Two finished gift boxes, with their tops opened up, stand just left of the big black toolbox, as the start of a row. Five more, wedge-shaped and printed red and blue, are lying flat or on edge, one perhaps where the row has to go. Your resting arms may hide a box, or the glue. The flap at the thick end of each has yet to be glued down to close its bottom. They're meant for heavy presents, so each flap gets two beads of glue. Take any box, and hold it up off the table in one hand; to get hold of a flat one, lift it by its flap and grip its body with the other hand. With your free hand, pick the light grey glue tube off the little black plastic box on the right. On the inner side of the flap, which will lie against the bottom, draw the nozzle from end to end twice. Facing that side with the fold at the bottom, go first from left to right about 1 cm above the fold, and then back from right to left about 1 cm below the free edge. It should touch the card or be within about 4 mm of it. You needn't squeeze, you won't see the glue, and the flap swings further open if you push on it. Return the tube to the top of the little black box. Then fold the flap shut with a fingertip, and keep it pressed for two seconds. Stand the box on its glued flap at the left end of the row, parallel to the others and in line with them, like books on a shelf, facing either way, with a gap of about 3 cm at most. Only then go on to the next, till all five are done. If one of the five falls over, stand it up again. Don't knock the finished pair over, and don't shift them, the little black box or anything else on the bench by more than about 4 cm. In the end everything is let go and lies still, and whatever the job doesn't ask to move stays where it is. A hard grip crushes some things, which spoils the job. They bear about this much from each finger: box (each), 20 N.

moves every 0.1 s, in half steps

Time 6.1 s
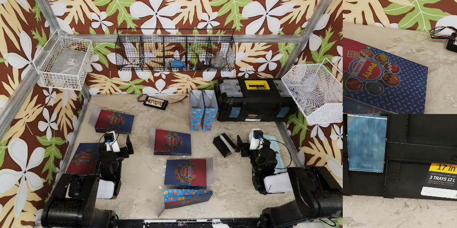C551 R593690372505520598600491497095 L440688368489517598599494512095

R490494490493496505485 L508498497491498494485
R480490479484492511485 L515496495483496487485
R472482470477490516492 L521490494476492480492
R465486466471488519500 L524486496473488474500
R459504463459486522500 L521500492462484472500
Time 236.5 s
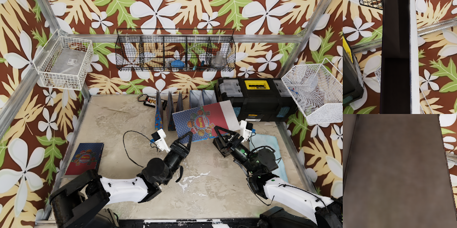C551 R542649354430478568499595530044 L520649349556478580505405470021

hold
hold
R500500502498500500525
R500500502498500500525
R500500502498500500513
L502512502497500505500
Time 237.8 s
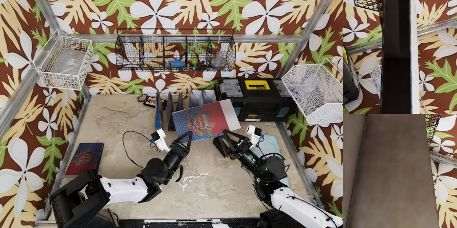C551 R550650348433477570500595531068 L520649349556477580503405470021

R533528458497496494500 L497506505492500501500
R521530468498492480500 L485498509480504500500
R511538482496488466500 L476492514469510495500
R517550495495490452500 L469490520457514496500
R516546497499488447500 L475496521450516495500
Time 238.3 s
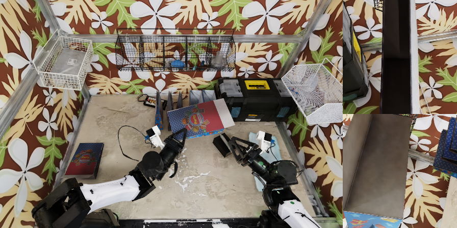C551 R558655345431488571514595529068 L514647353556488582501401485021

R508540499504484444500 L487516517445520500500
R509546503504484444500 L490534514440522503500
R507550507506484442500 L492540512438524505500
R509554515504484442500 L492534510438524503500
R510554521506486442500 L493528507439524501500
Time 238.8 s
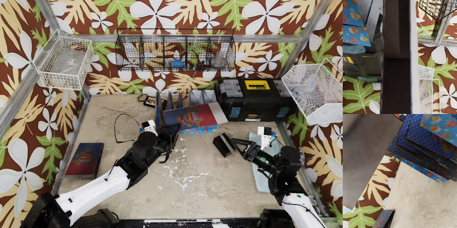C551 R562662349428512568543585531068 L510650359563515576501402519021

R512554522508486444500 L495526505441522498500
R513552526510488443500 L497528505441522498500
R514552530510488443500 L501534506439522499500
R515548536512490441500 L503538508439522501500
R515550540512492441500 L505536507439522499500
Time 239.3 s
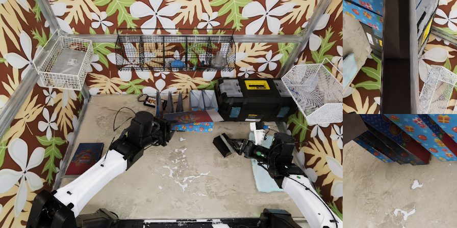C551 R565673355432536564566567533068 L507654364570538561503414551021

R518554542512492441500 L507534507441522498500
R516554542512492441500 L509532506441520498500
R516554544512492441500 L511532506441520498500
R516550544512494441500 L513532506441518498500
R516550544512494441500 L514534508439518499500
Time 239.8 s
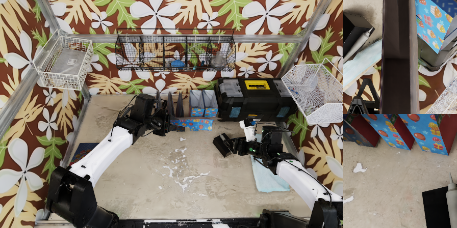C551 R567685363444556561583541538068 L508659370574555538509436576021

R518550544512494441500 L516534507439516499500
R518552542512494441500 L518536509437516499500
R517550540512496441500 L519538507437514499500
R514530530511496457500 L513528496451510501500
R513522528512498467500 L513528492455508500500
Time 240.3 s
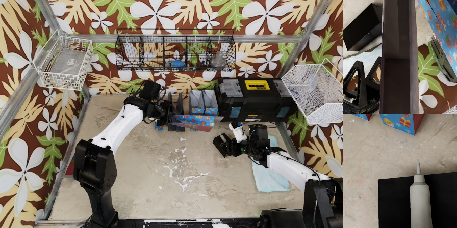C551 R568697367462571559590513542068 L512665376576564515514462591021

R511516528514498475500 L513524492455508500500
R505520528513498479500 L517520503459508499500
R500514522510498486500 L510520498465506500500
R499512518509498492500 L506522489468504502500
R499510514509498496500 L506516489472504501500
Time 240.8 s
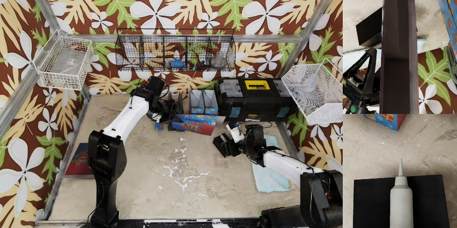C551 R570701370469573561590503543068 L515667379575566502517478596021

R496514513508498497500 L509512494474504501500
R497520507506498497500 L509516496474504501500
R495522505 L509520494474504501500
R495522505 L509520492474504501500
R495516505 L506516491476504500500
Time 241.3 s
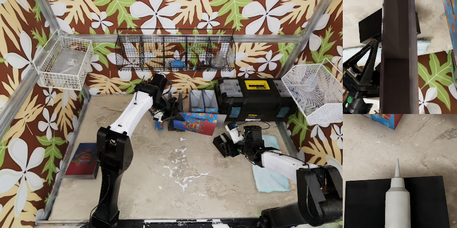C551 R570704370470572562590501543068 L517669381575566495518487598021

R495510505 L504512487482504499500
R497506505 L501510484484504499500
R496506503 L499508482487502498500
R496506501 L499508486489502498500
R496506501 L500508488489502498500
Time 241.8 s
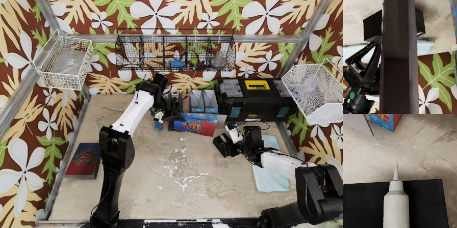C551 R569704371469572563590501543068 L517669381575565492518491598021

R496506499 L500510490492502499500
R498504500 L499510492492502499500
L499508496
L500506500
hold
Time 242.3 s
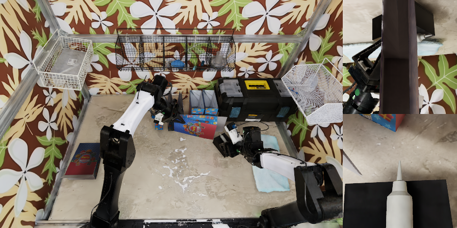C551 R569705371469571563590500544068 L517671379575565488519496598021

L500496502
L501492504
L501494504
L500494502
hold
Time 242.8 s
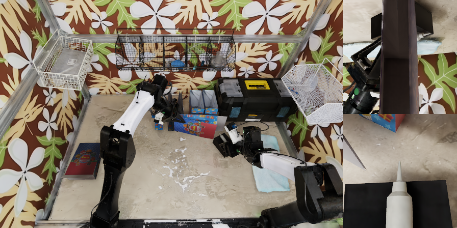C551 R569705371469571563590500544068 L517670380575565489519495598021

hold
hold
R500500498500500500460
R500500500500500500460
R500500500500500500462
R500498500500500500482
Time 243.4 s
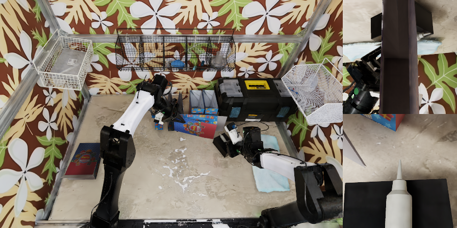C551 R569705371469571563590500544018 L517670380575565489519495598021

R500498500500500500491
R500500500500500500494
R500500500500500500494
R500500500500500500494
R500480500500500500504
R500462500
R518436501509502503500
R536410506519502503500
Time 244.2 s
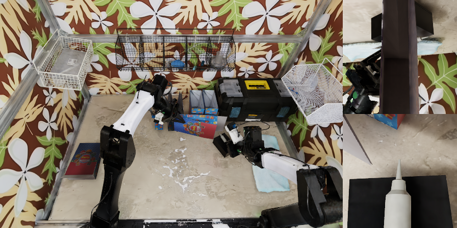C551 R570702370470571563590500543017 L517671379575565488519495598021

R555392498536500506500
R565388486546498508500
R547394459550494509500
R526398442553490511500
R490396435555486511500
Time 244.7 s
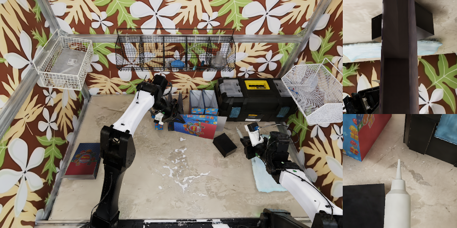C551 R583683363471550581592492538017 L517671379575565488519495598021

R468392433559486512500
R448412450550486509500
R444434471538488509500
R450452491526492510500
R467464498520500509500
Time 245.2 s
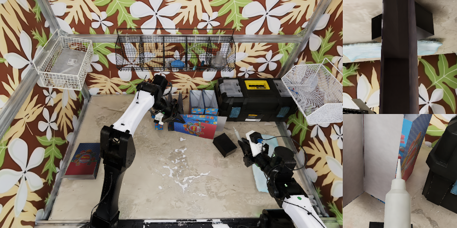C551 R573671354460527588588485544017 L517671379575565488519495598021

R478466500519504507500
R486466502518506507500
R491462504516504507500
R493464505513502506500
R491466506511500506500
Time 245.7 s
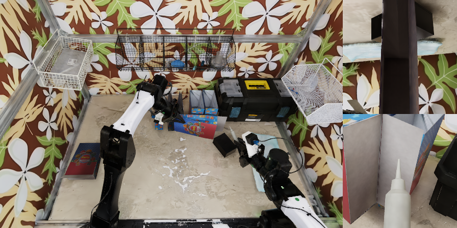C551 R569670354459523588588484545017 L517671379575565488519495598021

R487466506509498504500
R487464508509498504500
R491462508509500504500
R497458509511500506500
R499454508513502506500
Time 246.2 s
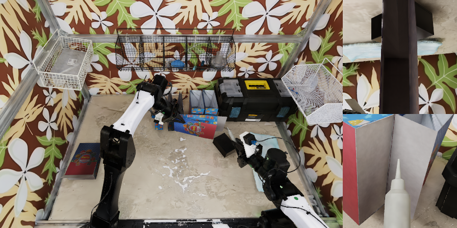C551 R567671354458524587587484547017 L517671379575565488519495598021

R501456508513502506500
R499456508511502506500
R501456508511502506500
R501462506511502504500
R501476504507502503500
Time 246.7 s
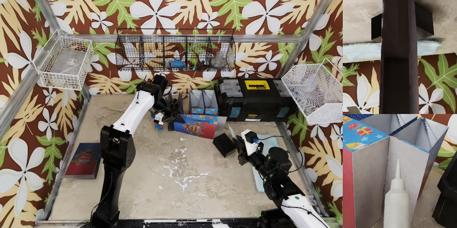C551 R567666355458520588588484545017 L517671379575565488519495598021

R500492502
hold
hold
hold
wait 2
R487510519491496497500
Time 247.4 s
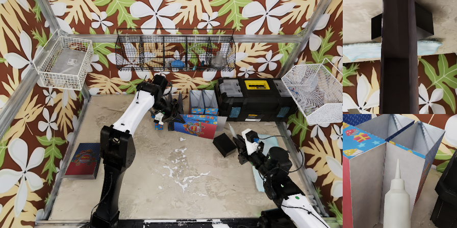C551 R567665355458519589588484545017 L517671379575565488519495598021

R474520537483492497500
R470526550479492496500
R470530548479492496500
R488518537487498496500
R501498530496502499500
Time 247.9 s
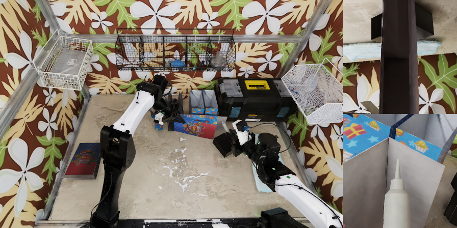C551 R562670365456531584586488549017 L517671379575565488519495598021

R508498521
R507502515
R507520505494502499500
R508534497489502498500
R507546495487502496500
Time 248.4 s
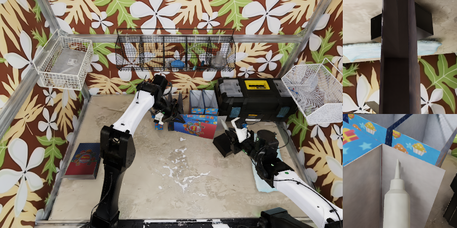C551 R562670367456533584586488549017 L517671380575565489519495598021

R509556494483502497500
R509568494481502495500
R509574492479502496500
R510576490477502496500
R510576488479502496500
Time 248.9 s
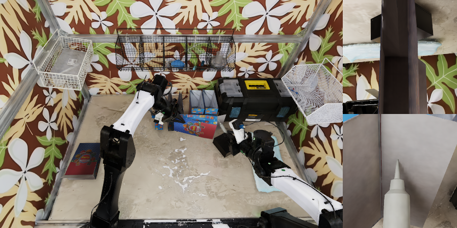C551 R562677367457540581586491550017 L517671380575565489519495598021

R510574488479502496500
R510576488477502496500
R510572488479502496500
R510570488479502496500
R509562492481502495500
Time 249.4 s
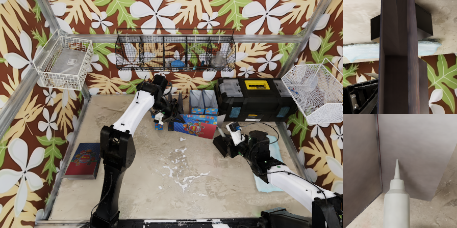C551 R562686367458548577586494550017 L517671380575565489519495598021

R508554497481502497500
R508546499485500497500
R508536499487500498500
R512518488496502499500
R514506477
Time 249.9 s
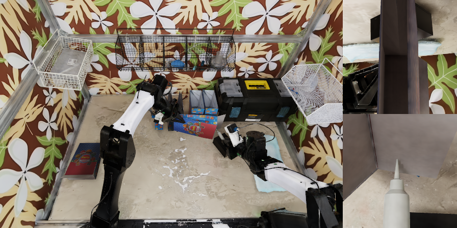C551 R563692367460554574587496550017 L517671380575565489519495598021

R514502475502502500500
R519506472502502500500
R521514472498504500500
R522516474498504500500
R520512476500504500500
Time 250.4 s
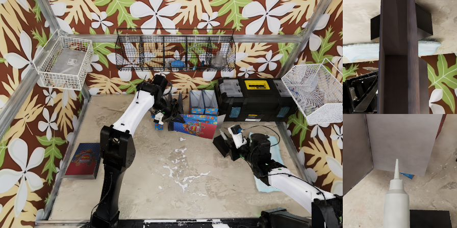C551 R565689365461550577588494548017 L517671380575565489519495598021

R520512476
R520512478500504500500
R517514481
R511520480
R507522484
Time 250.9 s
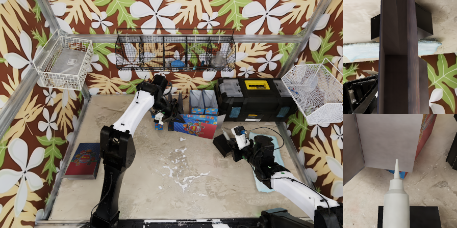C551 R568688364463548580589493546017 L517671380575565489519495598021

R505522485
R505520485
R505520485
R504516487
R501510492
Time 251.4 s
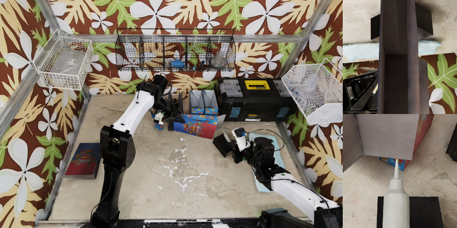C551 R569690363463549579589494545017 L517671380575565489519495598021

R499506494
R497504496
hold
hold
hold
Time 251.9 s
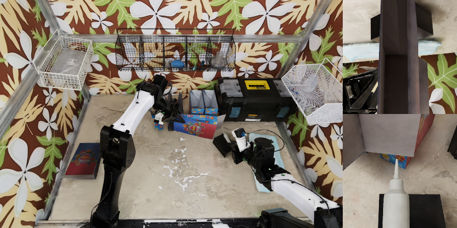C551 R568690362463549579589494545017 L517671380575565489519495598021

hold
hold
R488508523494498499500
R476516545487496498500
R475512553489496498500
R478492549
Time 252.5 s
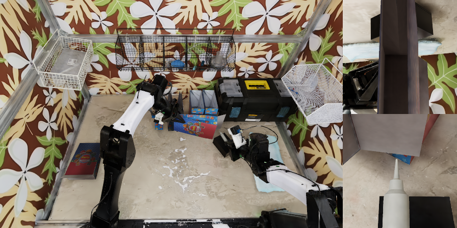C551 R566694367462555574588497547017 L517671380575565489519495598021

R486482533
R489484528
R492476524506500501500
R496464521511500502500
R495448519514500501500
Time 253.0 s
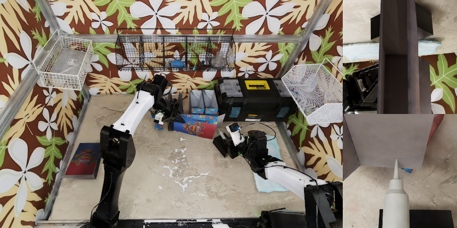C551 R565693369461555574588496548017 L517671380575565489519495598021

R495438517519500503500
R495428517521500502500
R495430515521500504500
R495432515519500503500
R494434513519500503500
